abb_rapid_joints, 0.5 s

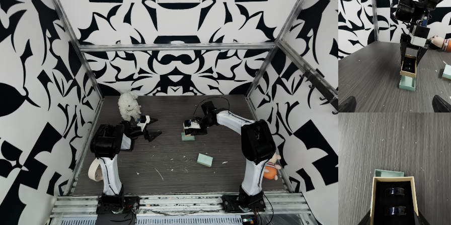R joints 19 114 81 -39 -30 -74, 384 -86 69, 9 55 -83, 98 9 17, 46. L joints -3 119 42 83 70 -5, 381 122 128, 28 -96 0, -96 -28 1, 90. Camera -124 65 886, 63 -1 -78, -1 -100 0
T_ROB_R: MoveAbsJ [19.2,114.2,80.8,-39.1,-29.5,-73.7], vmax, fine, tool0;
T_ROB_R: g_MoveTo 46.4;
T_ROB_L: MoveAbsJ [-2.9,119.2,41.9,82.6,69.7,-5.0], vmax, fine, tool0;
T_ROB_L: g_MoveTo 89.5;

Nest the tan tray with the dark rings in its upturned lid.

T_ROB_R: MoveAbsJ [19.3,111.6,76.4,-32.3,-24.8,-71.8], vmax, fine, tool0;
T_ROB_R: g_MoveTo 44.5;
T_ROB_L: MoveAbsJ [-1.1,116.7,41.6,80.7,72.8,-6.9], vmax, fine, tool0;
T_ROB_L: g_MoveTo 90.6;
